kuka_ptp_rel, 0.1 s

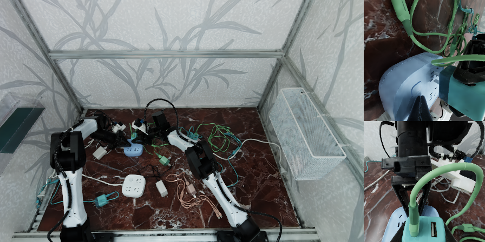R joints 35 159 132 -5 -54 -23, 467 179 71, -5 95 -31, 100 3 -8, 40. L joints 5 137 104 -61 49 5, 445 213 41, 1 -76 -65, 2 -65 76, 0. Camera -113 -64 902, 64 -1 -77, -1 -100 0

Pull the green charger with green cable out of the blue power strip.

R: PTP_REL {A1 -0.18, A2 -2.35, A3 -2.92, A4 -1.29, A5 3.13, A6 0.36}
R: GRIP(25.7)
L: PTP_REL {A1 0.01, A2 -0.02, A3 0.02, A4 -0.03, A5 0.05, A6 0.02}
